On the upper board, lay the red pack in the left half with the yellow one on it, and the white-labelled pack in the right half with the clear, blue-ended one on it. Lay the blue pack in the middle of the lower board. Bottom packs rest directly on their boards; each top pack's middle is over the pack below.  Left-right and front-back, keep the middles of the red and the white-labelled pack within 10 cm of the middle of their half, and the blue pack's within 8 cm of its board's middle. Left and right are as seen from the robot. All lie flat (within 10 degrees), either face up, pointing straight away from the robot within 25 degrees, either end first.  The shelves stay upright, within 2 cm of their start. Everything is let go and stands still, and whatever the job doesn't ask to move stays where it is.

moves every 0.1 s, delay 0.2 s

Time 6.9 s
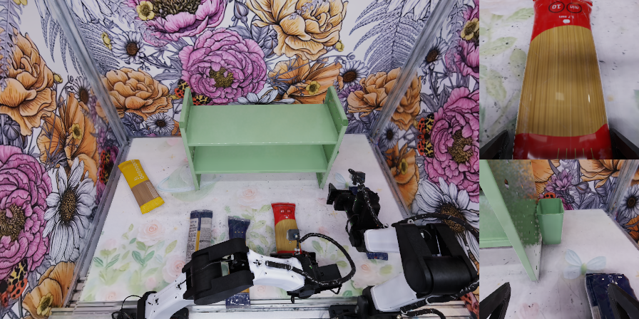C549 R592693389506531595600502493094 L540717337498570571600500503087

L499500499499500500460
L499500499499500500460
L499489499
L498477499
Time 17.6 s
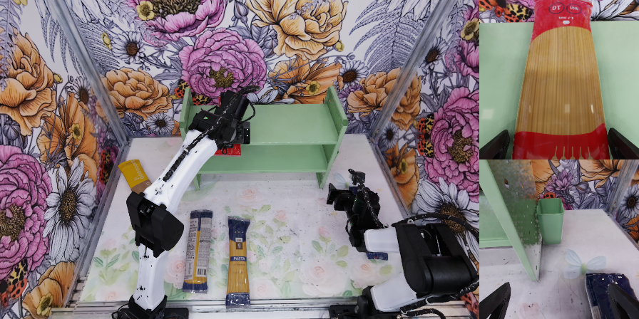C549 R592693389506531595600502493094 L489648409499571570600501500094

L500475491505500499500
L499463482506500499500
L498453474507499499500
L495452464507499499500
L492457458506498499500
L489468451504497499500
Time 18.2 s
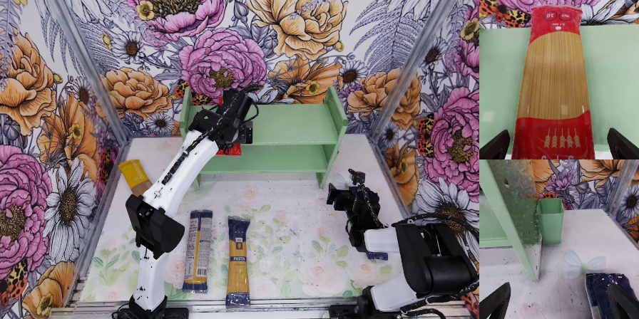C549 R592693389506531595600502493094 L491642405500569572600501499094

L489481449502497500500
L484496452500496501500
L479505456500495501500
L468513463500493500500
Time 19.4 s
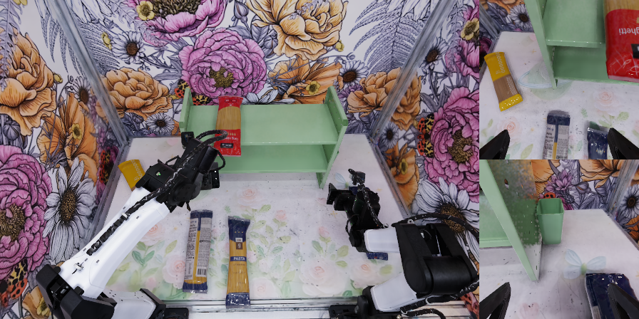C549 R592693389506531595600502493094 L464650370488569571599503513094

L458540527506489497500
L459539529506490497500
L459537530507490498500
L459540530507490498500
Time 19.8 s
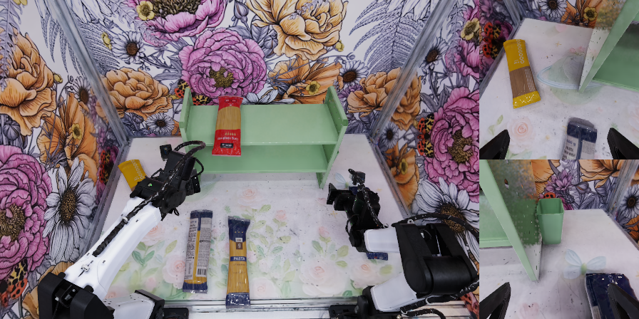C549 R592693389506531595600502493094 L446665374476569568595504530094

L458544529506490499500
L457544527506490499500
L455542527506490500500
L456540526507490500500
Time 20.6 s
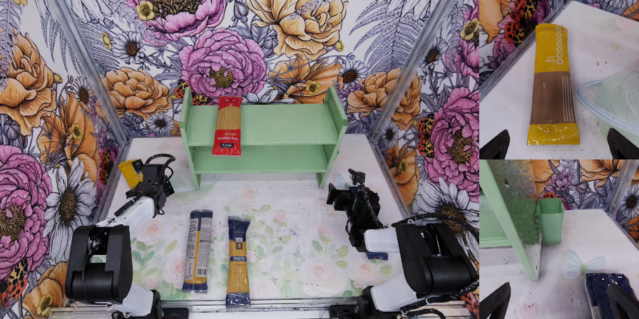C549 R592693389506531595600502493094 L416696386458568560583503555094

L493503509505500500500
L497501504503501500500
L498503502
L498504500
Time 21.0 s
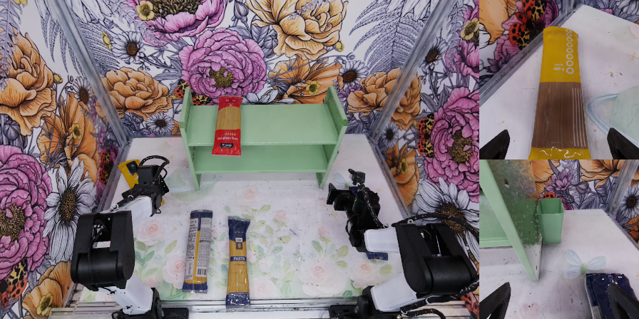C549 R592693389506531595600502493094 L411699389455565561581501559094

L498505499
L498506498
L499505498
L500503499
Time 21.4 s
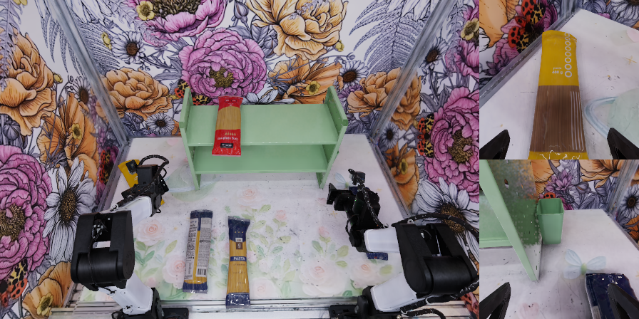C549 R592693389506531595600502493094 L411699390455564562581500558094

hold
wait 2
L496508505
L491515511
L488523514
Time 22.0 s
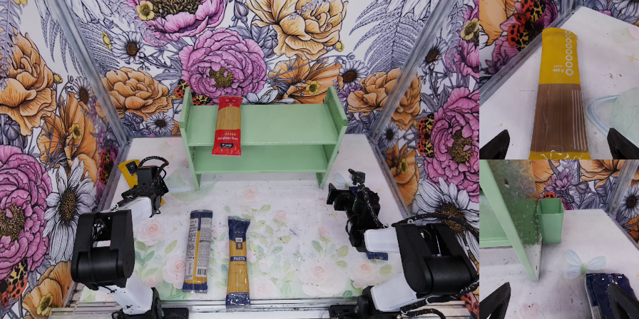C549 R592693389506531595600502493094 L410700390456565562581500558094

L489522517
L494508516504500500500
L496503517506500501500
L496500517506500501500
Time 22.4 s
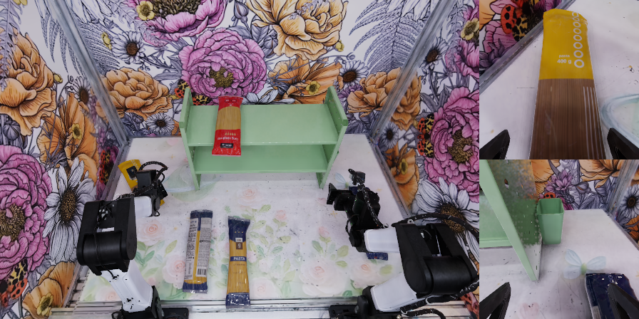C549 R592693389506531595600502493094 L407710391455568558581503559094

L495504516505500501500
L496504512504500500500
L496501512504500500500
L497498512504500501500
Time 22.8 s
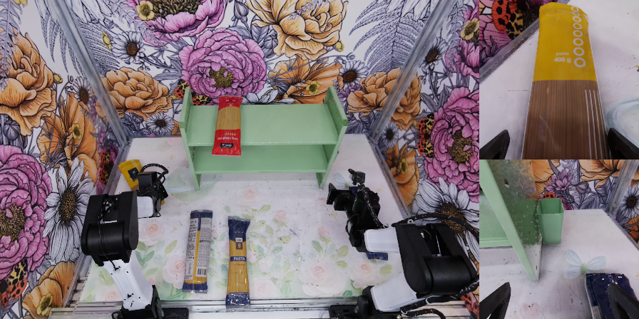C549 R592693389506531595600502493094 L406715393455567559581502558094

L498500511503500501500
L498501510503500501500
L497501510503500500500
L497500509503500500500
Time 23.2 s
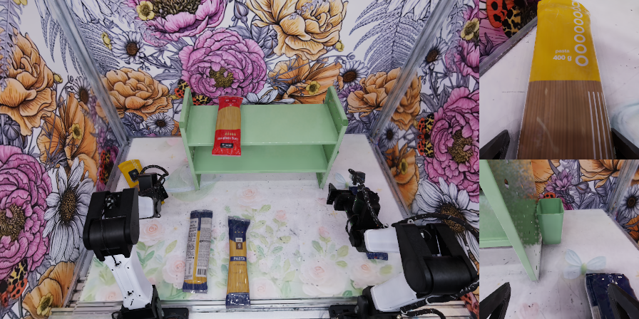C549 R592693389506531595600502493094 L406717394455566560581502558094

L497498508503500500500
L498496508
L499496507
L499496506
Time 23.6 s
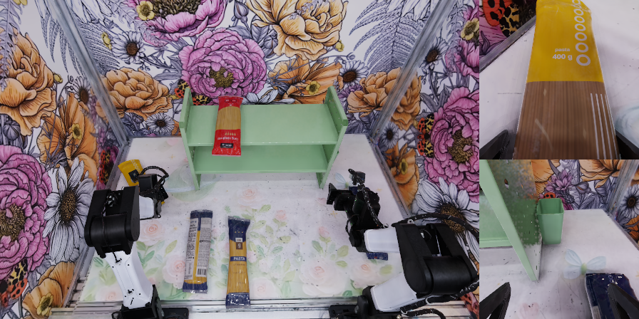C549 R592693389506531595600502493094 L405719395456566561581501558094

L499496506
L499496506
L499496506
L499496505
L500497502
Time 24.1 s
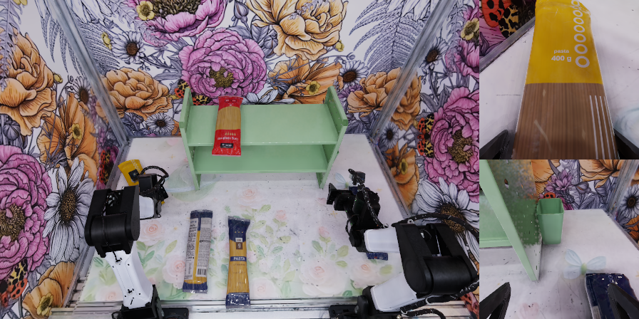C549 R592693389506531595600502493094 L405718396456565561581501558094

hold
hold
hold
L500500500500499500460
L500500500500499500460
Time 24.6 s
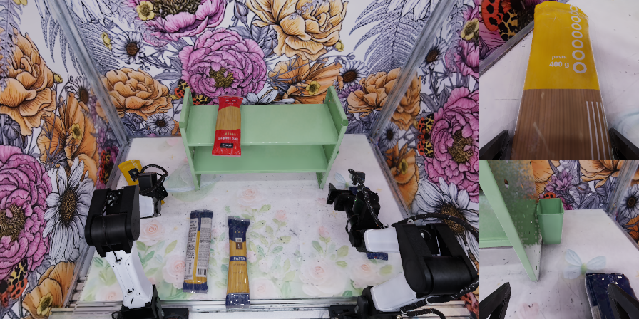C549 R592693389506531595600502493094 L405718397456565562581500558094

L499500499500499501460
L499500499500499501460
L499500499500499501460
L500489499
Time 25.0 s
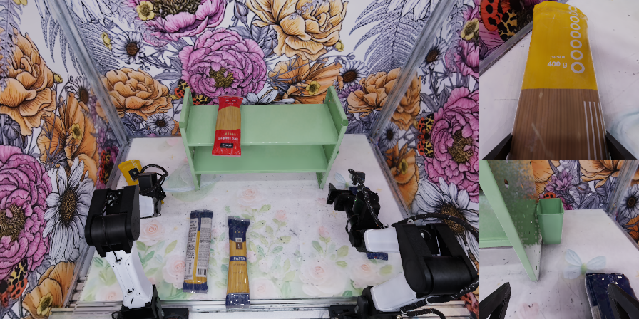C549 R592693389506531595600502493094 L405718397456565562581500558076

L500478499
L502457498500501501490
L505437497501502501490
L507419500503504501490
L509404509508506502490
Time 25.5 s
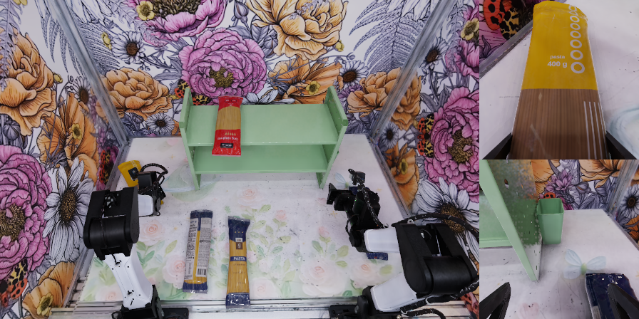C549 R592693389506531595600502493094 L406716395456568559581502558076

L511395514512508502490
L513395513512509503490
L515399508510509502490
L516403505509510502490
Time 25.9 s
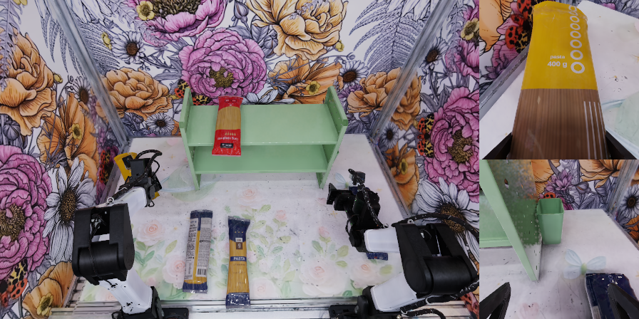C549 R592693389506531595600502493094 L407695393459569559584503555076

L518404502509510502490
L519402501510511502490
L521400500511511502490
L524399499511512502490
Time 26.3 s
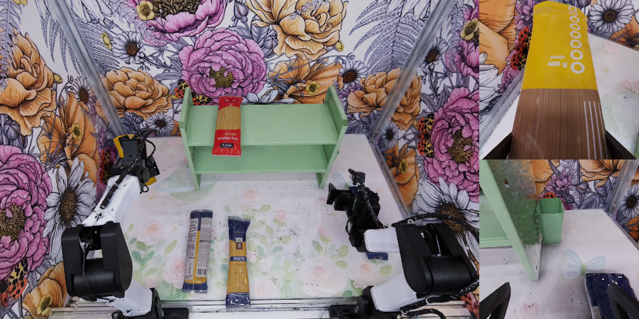C549 R592693389506531595600502493094 L411674394464569562588503548076

L529400496512512501490
L533402493512513501490
L539408491511513501490
L544414490510514501490
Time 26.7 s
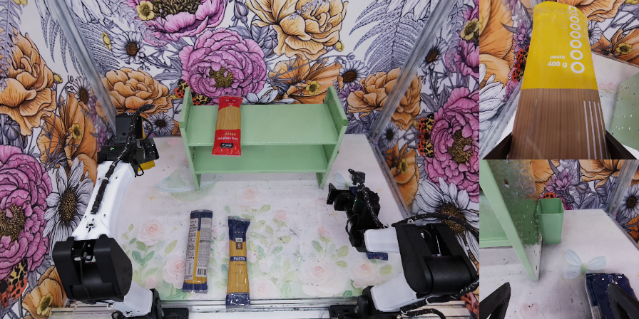C549 R592693389506531595600502493094 L418651394470568567592503539076

L550427490509513500490
L553441491507513500490
L546460492505510500490
L535469493505506500490
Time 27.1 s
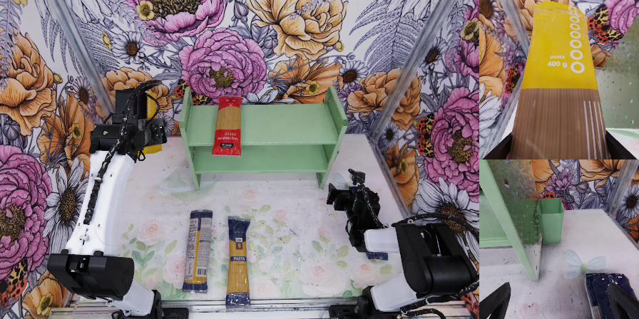C549 R592693389506531595600502493094 L433629392480564574597502525076

L517475496507501499490
L503475499509497499490
L496473502511496499490
L496470504513497498490
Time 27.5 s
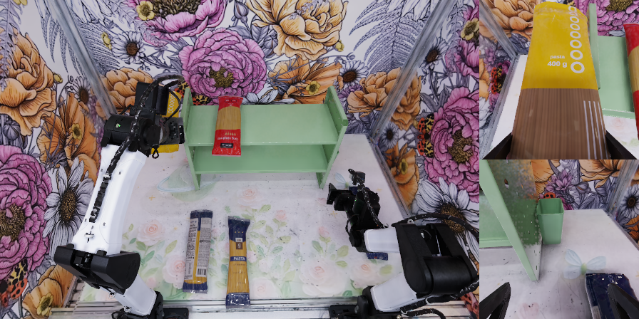C549 R592693389506531595600502493094 L446627389488568572599503514076

L498469506513498498490
L499469506514498498490
L499469506513498498490
L499474506512498498490
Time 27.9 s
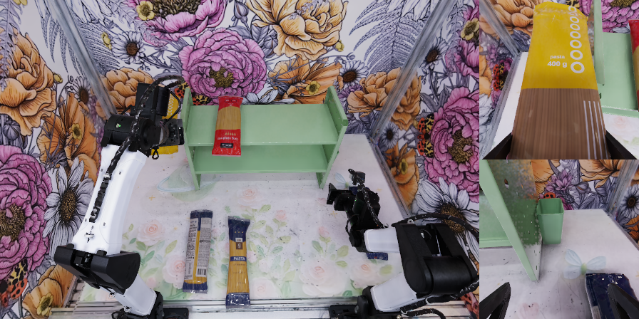C549 R592693389506531595600502493094 L445627388486569571599504515076

L500478504510499498490
L501484502507500499490
L501490500504501499490
L501494499
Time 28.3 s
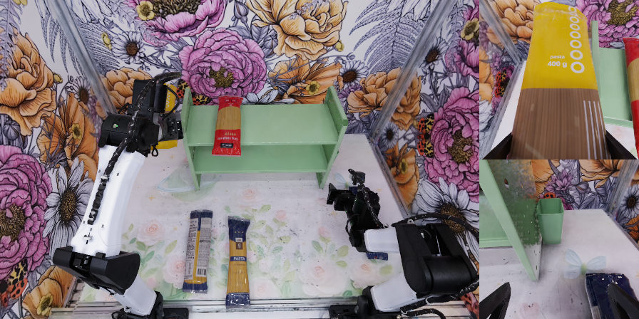C549 R592693389506531595600502493094 L445622390485563576598502517076

L502498499
hold
hold
hold
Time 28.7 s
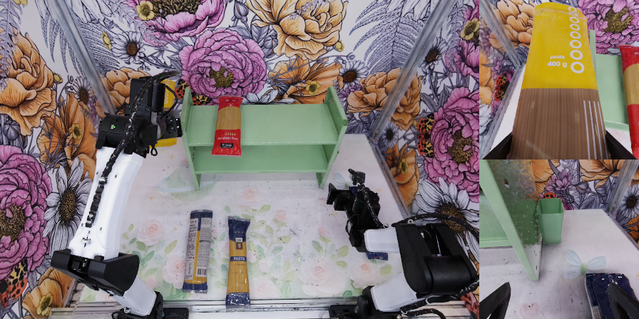C549 R592693389506531595600502493094 L444620390486561578598501518076

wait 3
L514498498500502500490
L527496497500504500490
L547495498500507500490
L558500501498508500490
L561516513496506501490
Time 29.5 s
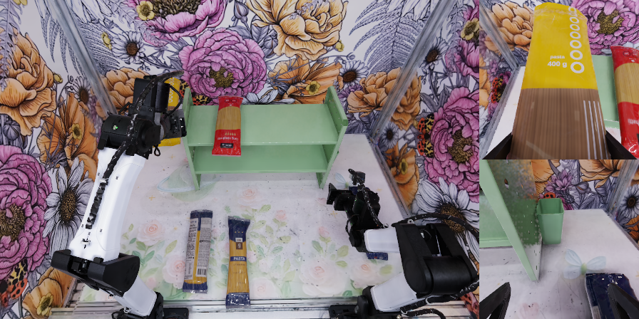C549 R592693389506531595600502493094 L450617389490559580599500513076

L560533523493503503490
L552549533492500504490
L544552539493498504490
L531547538495497504490
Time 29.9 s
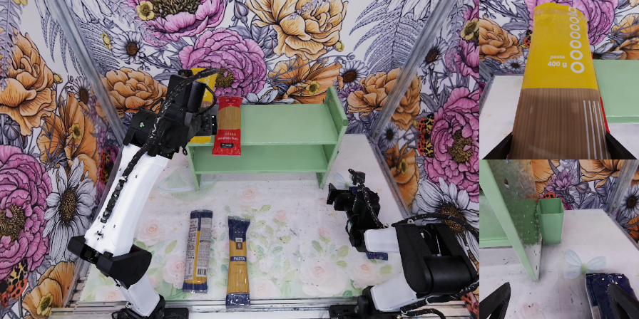C549 R592693389506531595600502493094 L473615391502557582600497499076

L524540536498496503490
L517533531499496502490
L514530527499496502490
L510530523498496502490
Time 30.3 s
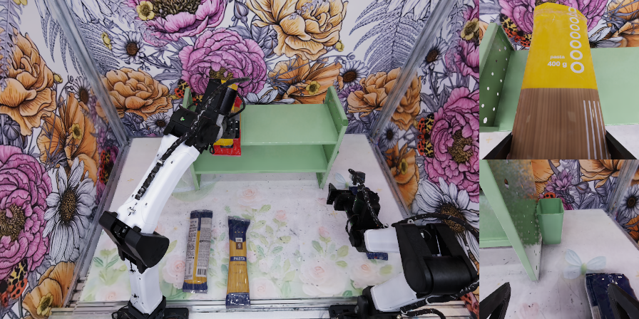C549 R592693389506531595600502493094 L485628400503562579600499497076

L507532521497496503490
L504531518497496503490
L503531515496497503490
L501531513496497503490
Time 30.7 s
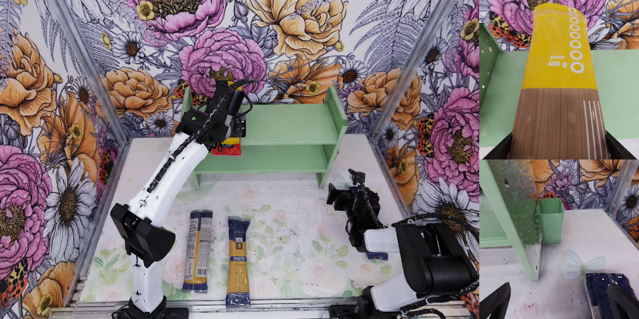C549 R592693389506531595600502493094 L489632405503561579600498497076

L500533512495497504490
L499534511494497504490
L499533510494497504490
L498531510494497504490
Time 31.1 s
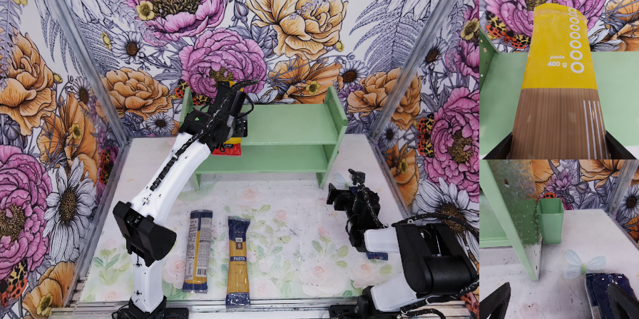C549 R592693389506531595600502493094 L490634406504561579600497497076

L498529509494497504490
L497529508494497504490
L497527508495497504490
L496525507495497504490
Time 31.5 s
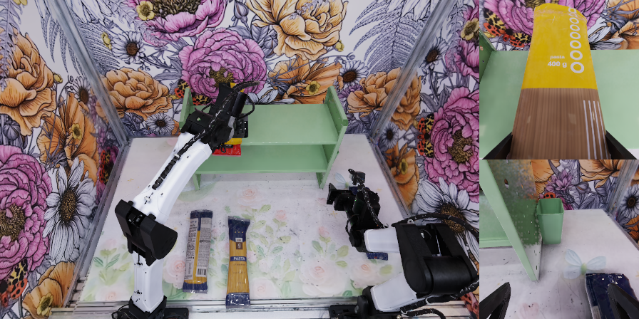C549 R592693389506531595600502493094 L490635407503561579600498498076

L496524507495497504490
L496523506495497504490
L496519504496498503490
L495510501498498502490
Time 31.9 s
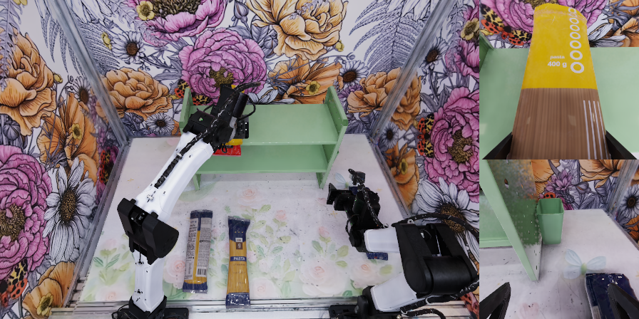C549 R592693389506531595600502493094 L491638408503563578600498498076

L496501499
L496500497
L497500497
L497499497
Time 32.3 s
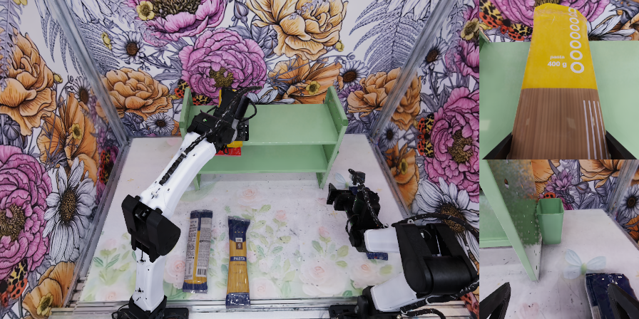C549 R592693389506531595600502493094 L490642410500564577600500500076

L497499497
L498499497
L498499497
L499499497
L499499497
L499499497
L499499497499500501519
L499499497499500501519
L499499497499500500518
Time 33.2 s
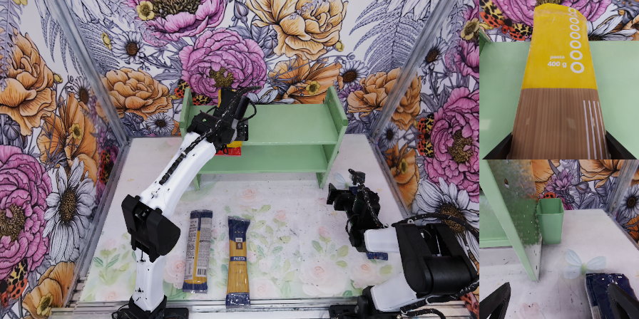C549 R592693389506531595600502493094 L490642410500564577600500500077

L501502497
L502506498497502500500
L503508499497502501500
L503508499497502501500
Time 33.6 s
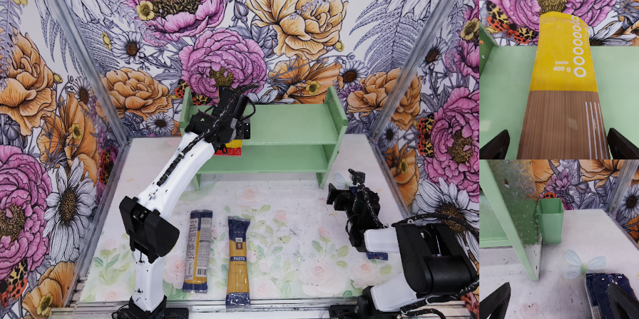C549 R592693389506531595600502493094 L489639409499563578600500502094

L504507500
L504507500
L504506501
L503506501
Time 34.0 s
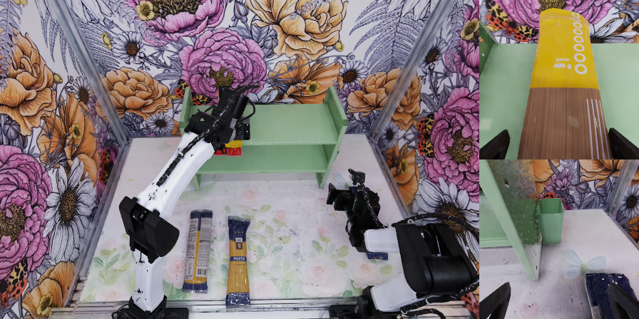C549 R592693389506531595600502493094 L489640409499564577600500501094

L502506502
L502505502
L501505502
L501505502
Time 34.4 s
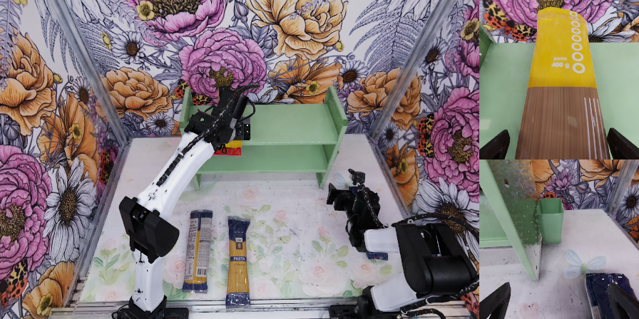C549 R592693389506531595600502493094 L489640409500564577600500500094

L501504501
L501503501
hold
hold
hold
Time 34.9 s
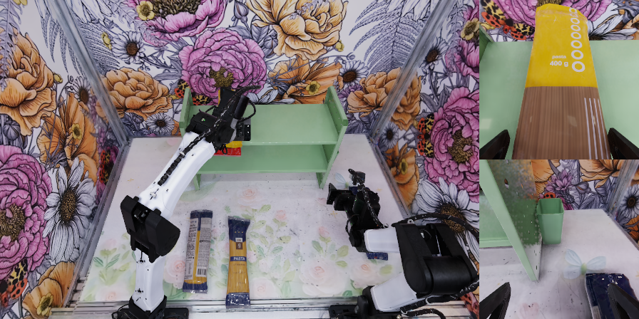C549 R592693389506531595600502493094 L489641409500565576600501500094

hold
R504502490498500499500 L500487495502500500500
R509504481495500499500 L500473490503500500500
R514507467491499499500 L500463480504500500500
R518509458489499500500 L498460472505499500500
R518514452486497500500 L497471461
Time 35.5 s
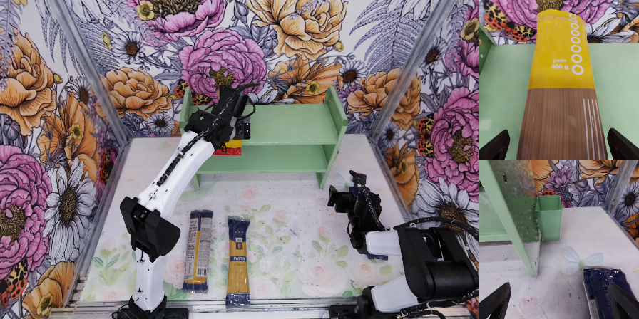C549 R593693386507533594600501492094 L489637408500563578600500500094

R516522449483496501500 L494474454
R515527444480495501500 L489472446502497500500
R514531439478494502500 L485476441502496499500
R512533435476493503500 L476487446502496499500
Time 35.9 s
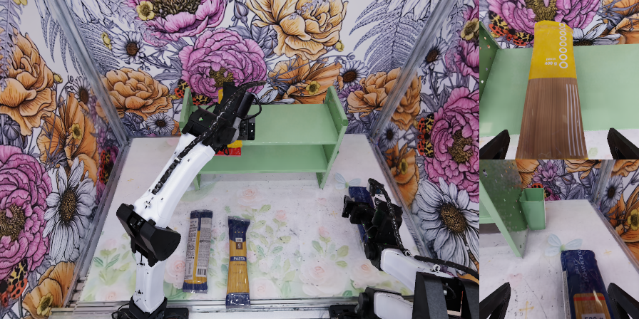C549 R603691373510538592599500489094 L492630399501562579600501497094

R508536433475493504500 L469496455502496499500
R499536443477491506500 L459503468502496499500
R492530454481490507500 L455503477504497498500
R486518473488490506500 L448505483505498498500
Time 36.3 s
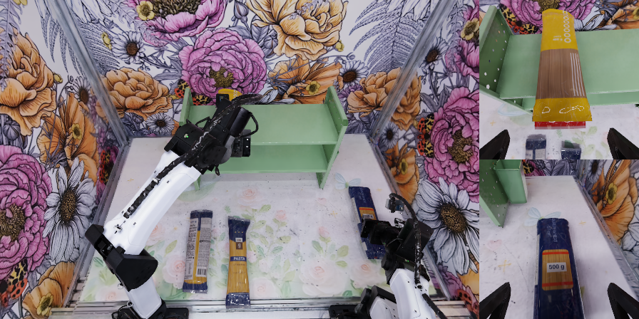C549 R614695355515552584599497485094 L487628382501563578600502497094

R485508487493491504500 L445508484505500497500
R487501496497492503500 L443510483505501497500
R491497500500494502500 L442511482506503497500
R494494502501495501500 L443514480506504498500
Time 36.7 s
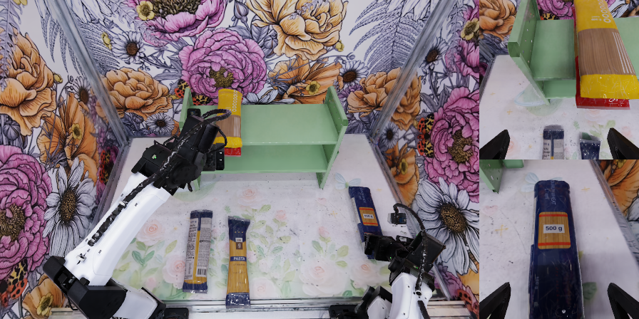C549 R613702346509564577599500489094 L469633375497563578600503502094

R495493502501496501500 L445515479506505498500
R496495502 L449515479506505498500
R498497501 L452515479506506499500
L465513483505507499500
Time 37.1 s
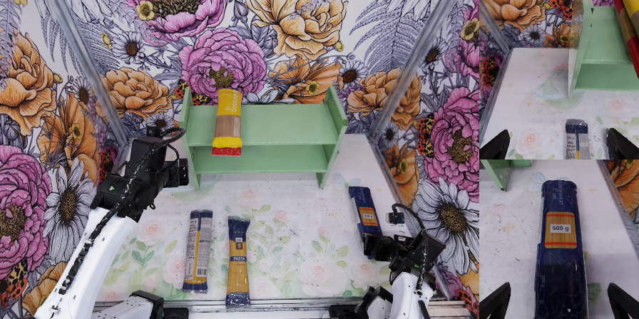C549 R612701346505564577600500493094 L445640368494562578600502506094

L476510487505508500500
L495503494505510499500
L504500498504509499500
L509497501504507499500
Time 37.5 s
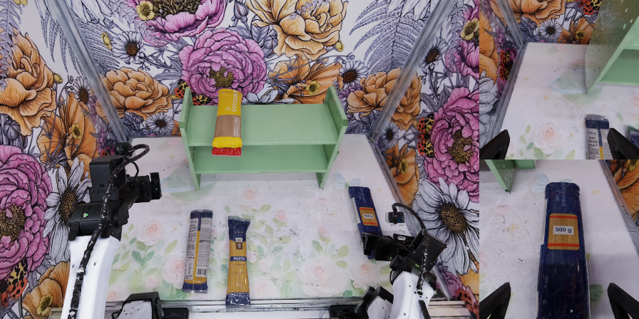C549 R611701346504563577600501494094 L429645362492561579600501509094

L507497500504505500500
L504497500504503500500
L504498500503502500500
L503498499
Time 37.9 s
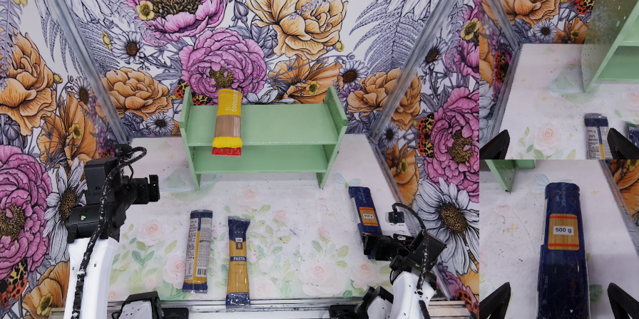C549 R611701346504563577600501494094 L430646362497560580600501503094

L501498500
hold
hold
hold
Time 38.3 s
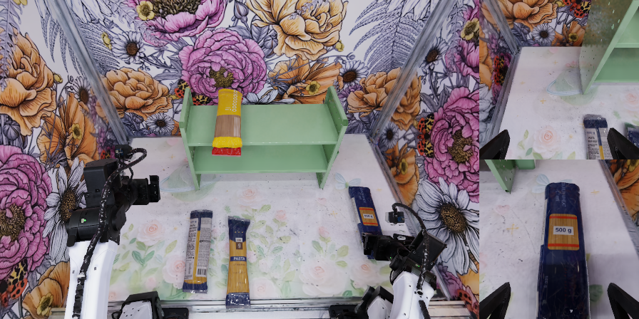C549 R611701346504563577600501494094 L431645362498558582600501502094

hold
R502507505502501499500
R504515510503502499500
R505524512503502499500
R504531511502502500500
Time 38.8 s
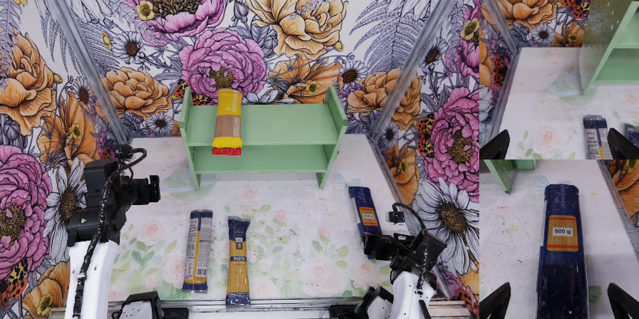C549 R611700347504562578600500494094 L431645362498558582600501502094

R504520508503503499500
R506513509505503497500
R505510508505503497500
R504512506503502498500
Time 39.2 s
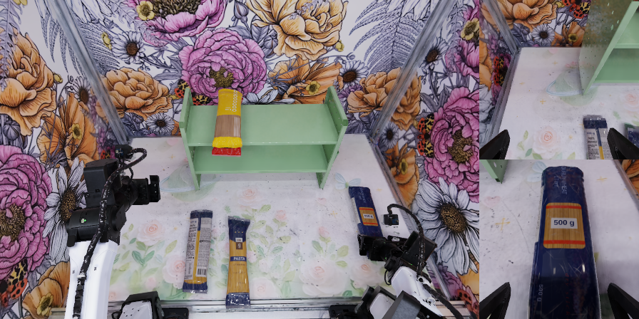C549 R611710349503564577600503494094 L431645362498558582600501502094

R502514503
R501513502
R501510502502501498500
R500511501
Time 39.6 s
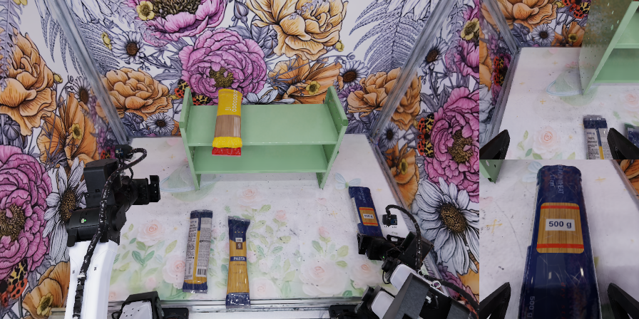C549 R613713351504562578600502493094 L431645362498558582600501502094

R499511500
R499511499
R498512498
R498509498
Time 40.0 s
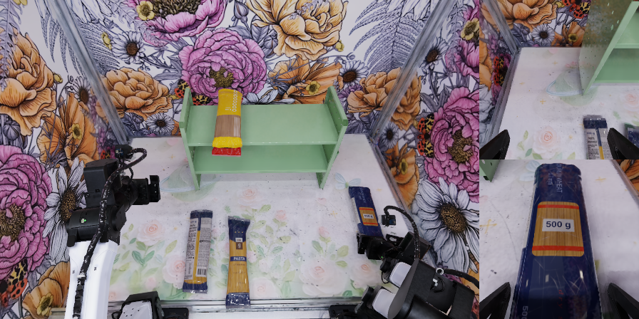C549 R613715352504561579600501493094 L431645362498558582600501502094

R498506498
R498504497
R497505495
R496507494
